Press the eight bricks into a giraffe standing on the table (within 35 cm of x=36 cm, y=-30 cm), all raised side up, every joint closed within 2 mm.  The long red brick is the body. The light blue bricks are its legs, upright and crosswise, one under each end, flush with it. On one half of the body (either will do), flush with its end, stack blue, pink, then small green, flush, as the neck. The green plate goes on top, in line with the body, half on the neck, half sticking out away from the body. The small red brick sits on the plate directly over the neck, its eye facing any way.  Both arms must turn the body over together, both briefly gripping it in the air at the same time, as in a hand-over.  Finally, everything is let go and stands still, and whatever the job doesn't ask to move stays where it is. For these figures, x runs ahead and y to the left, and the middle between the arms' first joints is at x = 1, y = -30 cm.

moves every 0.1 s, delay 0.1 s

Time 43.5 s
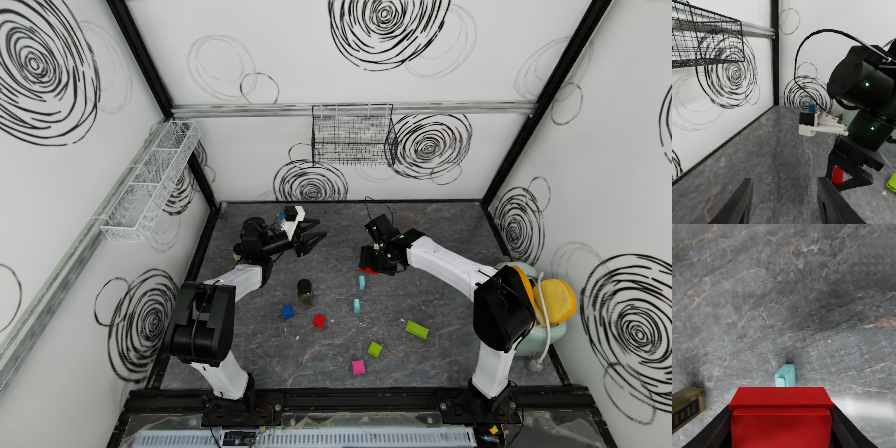C550 R526699373477592532596526493063 L489662382591501541541497409049

R509520497494495480490
R508521495494495482490
R509522491494496484490
R509521491494497485490
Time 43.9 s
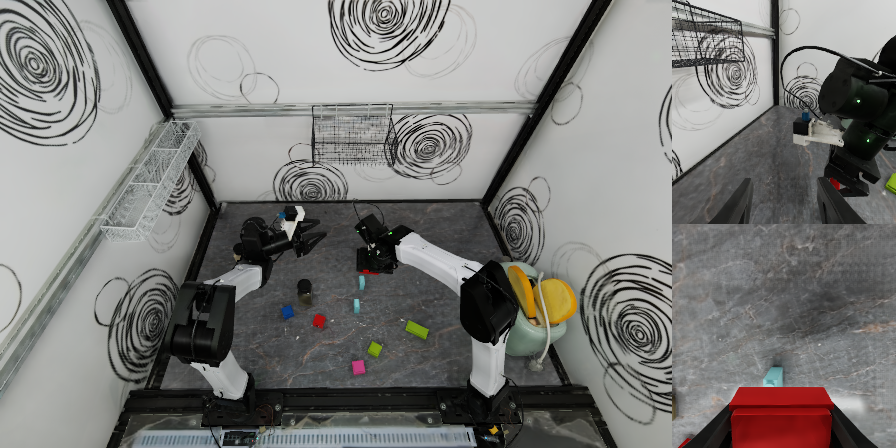C550 R526702373489595529599512498063 L489662382591501541541497409049

R508518492495498487490
R508515494495499490490
R509513494496500493490
R509511495496501494490
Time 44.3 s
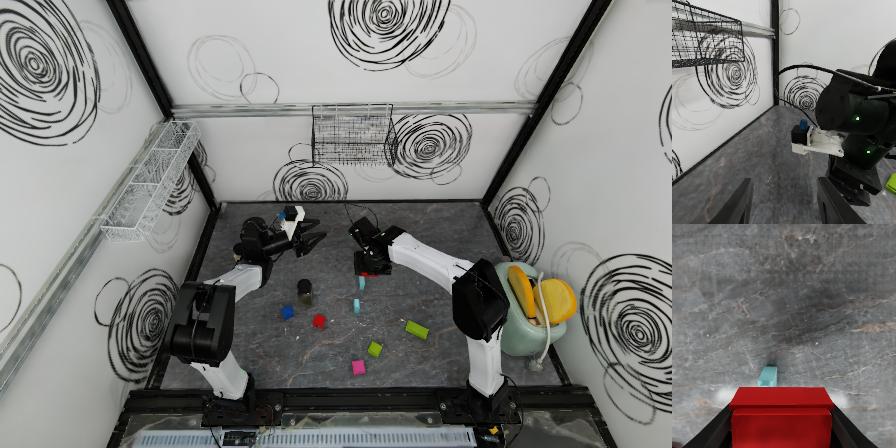C550 R526704373496596528600504502063 L489662382591501541541497409049

R508511495496501495490
R508511494496501495490
R506510495496501496490
R504507497497501497490
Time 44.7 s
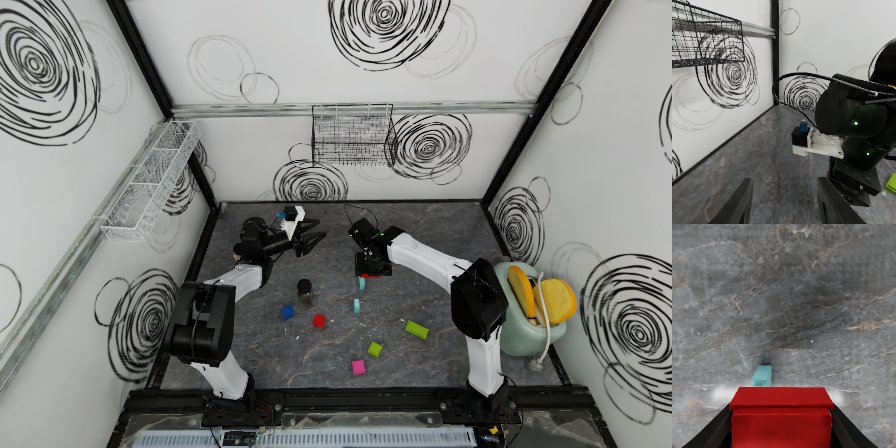C550 R527706372499596526600501502063 L489662382591501541541497409049

R503504498
hold
hold
hold
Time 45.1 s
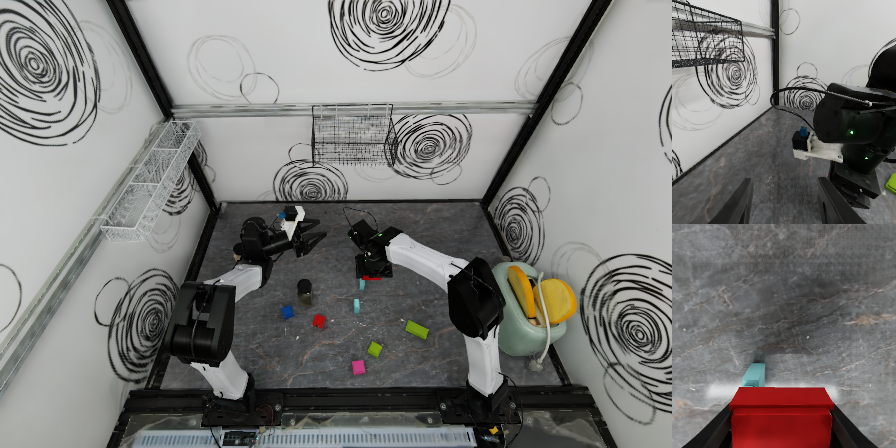C550 R528707371501597524600498501063 L489662382591501541541497409049

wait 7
R499500500
R498502499
R497504499
R496507498501501500490
R497508498
R497508497
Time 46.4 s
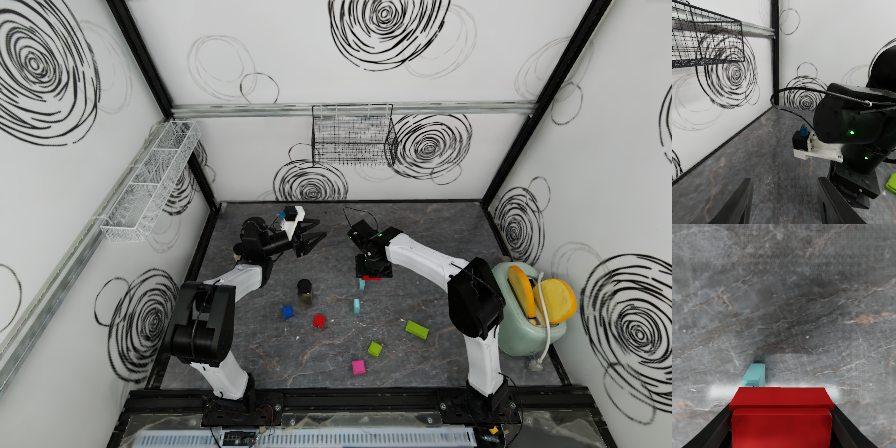C550 R528707371501597524600499500063 L489662382591501541541497409049

R499508496
R500508496
R500509496
R500508496
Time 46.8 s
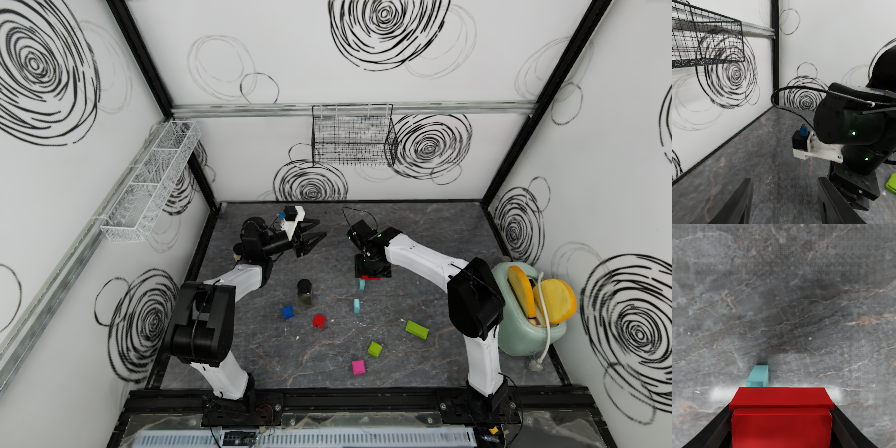C550 R527707371501597525600499499063 L489662382591501541541497409049

R500507496
R500505498
R501504499
R501502500
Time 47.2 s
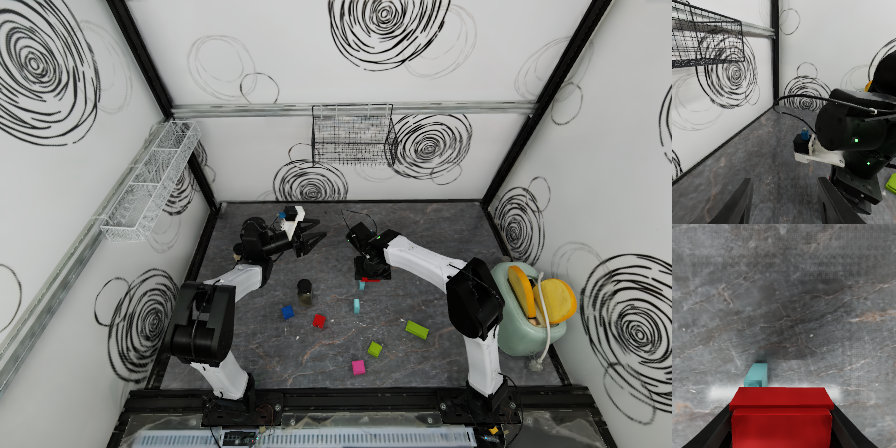C550 R527709370501597525600499500063 L489662382591501541541497409049

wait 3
R500502500
R499502500
hold
hold
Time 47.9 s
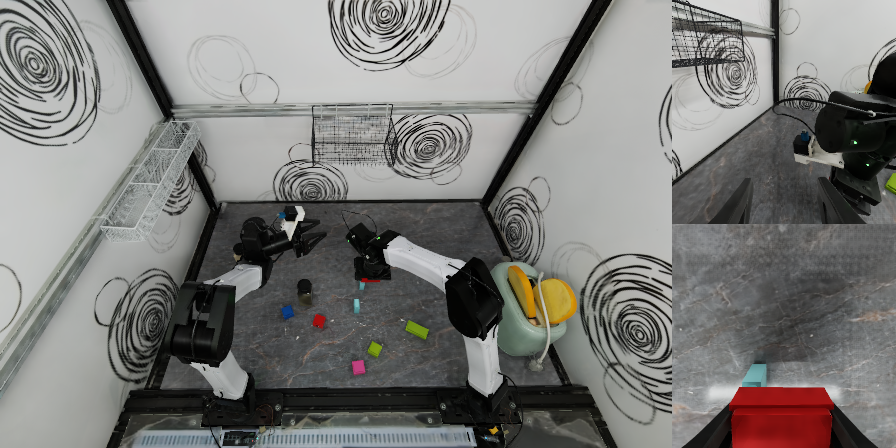C550 R527710370502597524600498500063 L489662382591501541541497409049

hold
hold
hold
hold
R499499500
R499499500
R499500500
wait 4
R501504500
R501508499499500499490
R502510499
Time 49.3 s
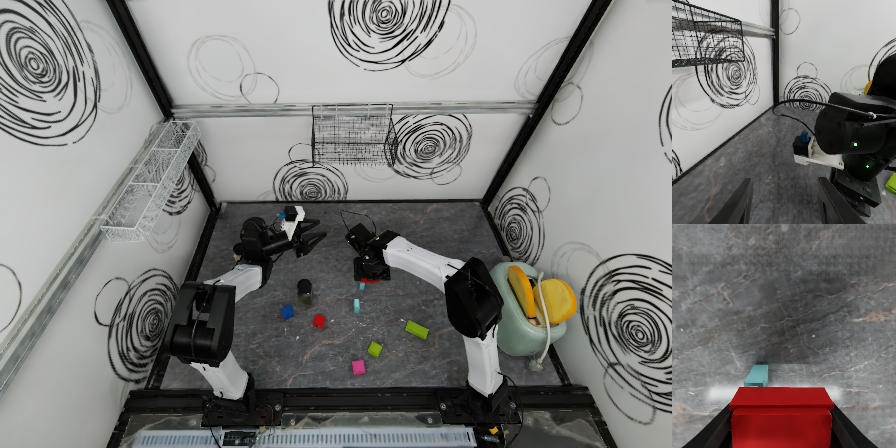C550 R527710370502597525600498500063 L489662382591501541541497409049

R502510498498500498490
R503511496497500497490
R505515494496500496490
R508525489493499494490
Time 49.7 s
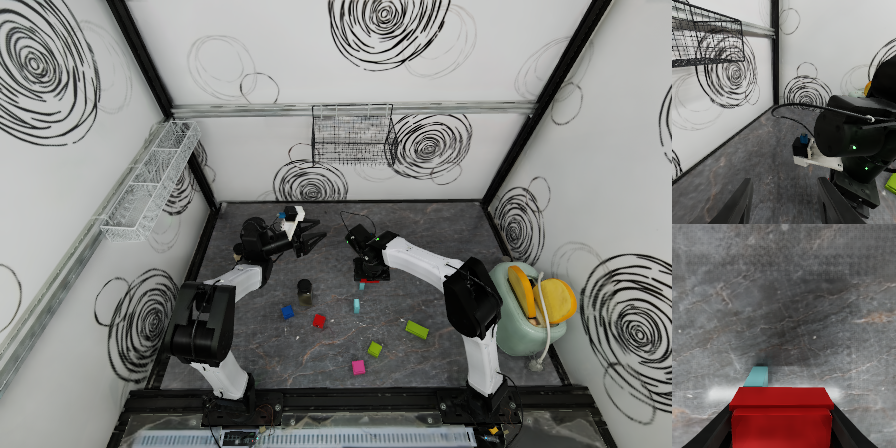C550 R527711371502597525600498500063 L489662382591501541541497409049

R511535485489499493490
R515544479486499491490
R519552474484499489490
R519551474484499489490
R519551475484499489490
R519551475484499489490
R519551475484499489490
R514536481488499492490
R509520488492499495490
R505506494496500497490
R500491500500500500490
R501492500
R501493500
R500493500
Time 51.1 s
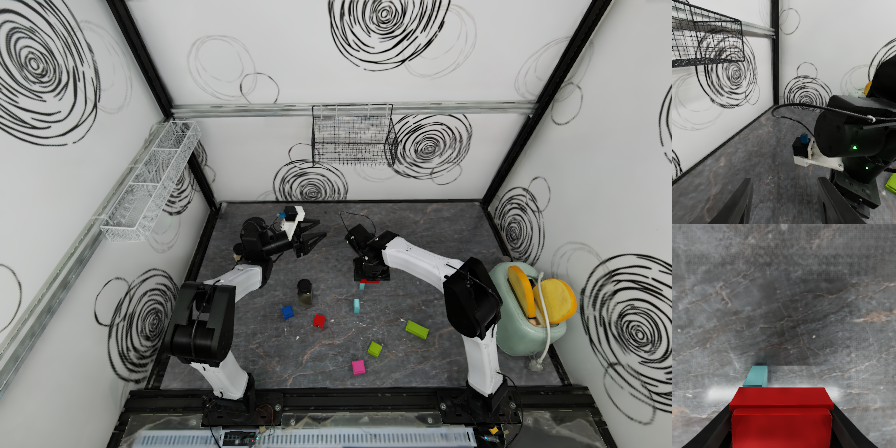C550 R527711370502597525600498500063 L489662382591501541541497409049

R500493501
R500493501
R500493501
R500495501
R501497500
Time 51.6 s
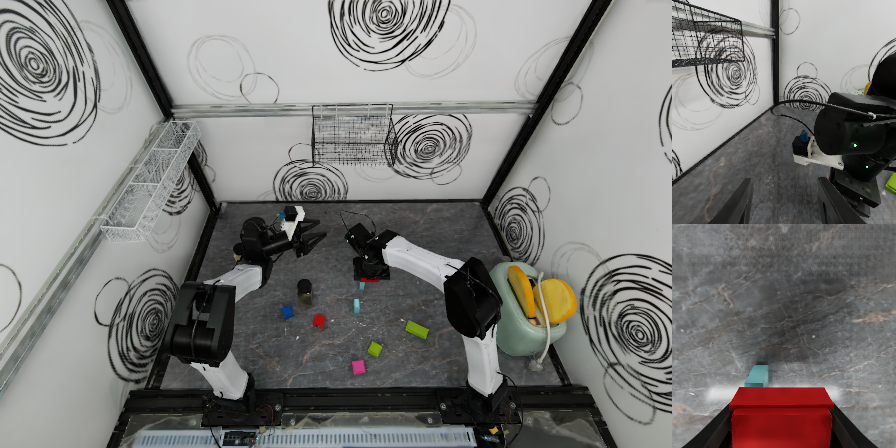C550 R527710371502597525600498500063 L489662382591501541541497409049

R501498500
hold
hold
hold
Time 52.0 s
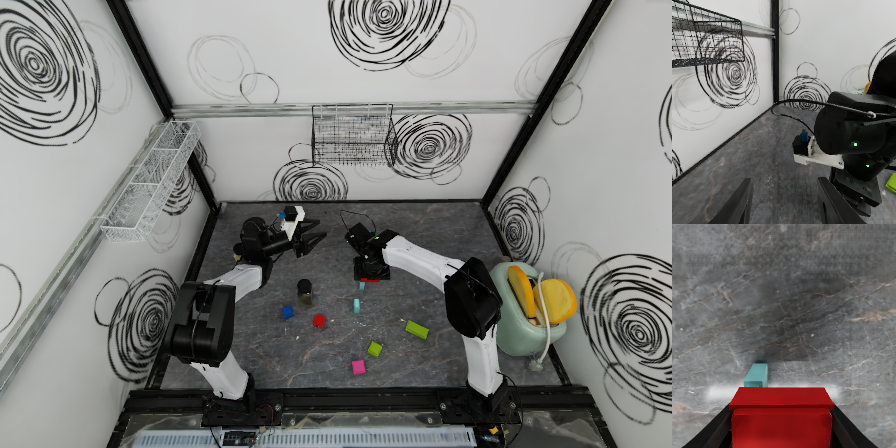C550 R527709370503597524600497500063 L489662382591501541541497409049

R500498501
R500498501
hold
hold
R500500500
R500502499
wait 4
R500502499
R500502499
hold
hold
hold
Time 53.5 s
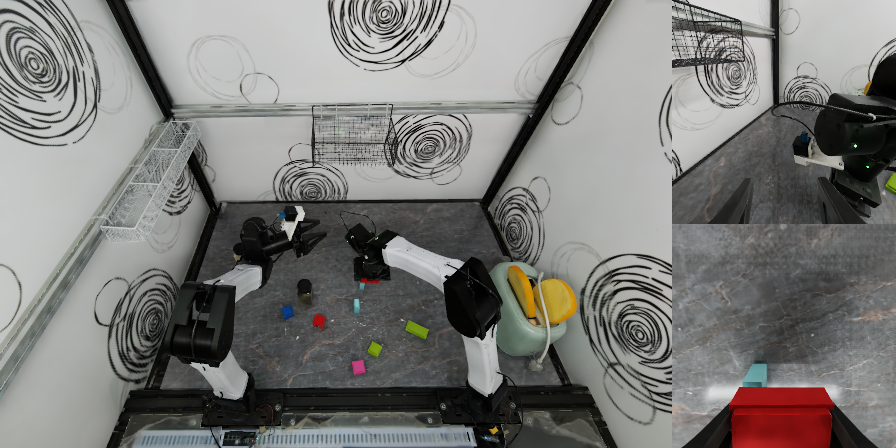C550 R527710370503597524600497500063 L489662382591501541541497409049

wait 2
R500503499
R501507499499500499490
R501508499
R500507500499500499490
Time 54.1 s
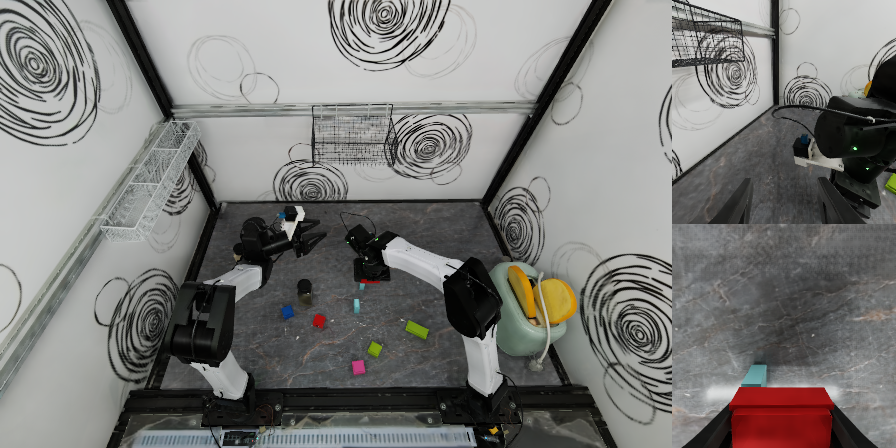C550 R527711370503597524600497500063 L489662382591501541541497409049

R502511498497500498490
R503514496496500497490
R507525490493499494490
R510535486490499492490
R514543481487499491490
R517549476484499489490
R516547477485499489490
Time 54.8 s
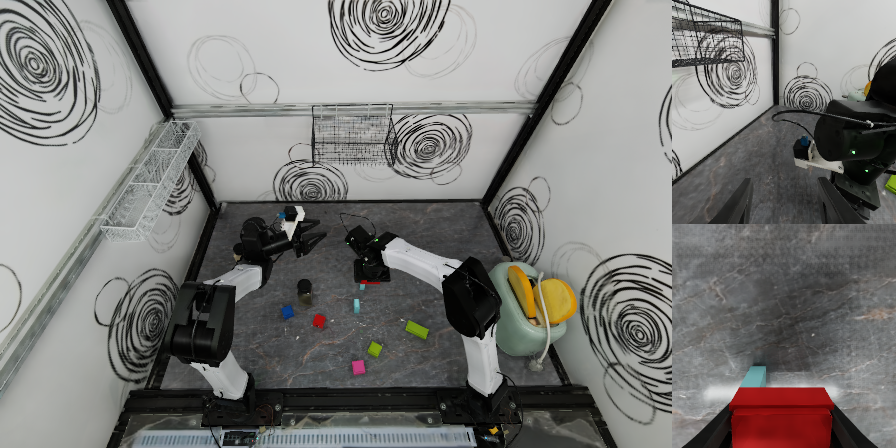C550 R527712370503597524600497500063 L489662382591501541541497409049

R516546477485499489490
R516546477485499489490
R516546477485499489490
R512534483489499492490
R507522490493499495490
R503510496497500498490
R498499502501500501490
R499499502
R499500502
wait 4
R500487500
R500473500
R495453496
R491437492
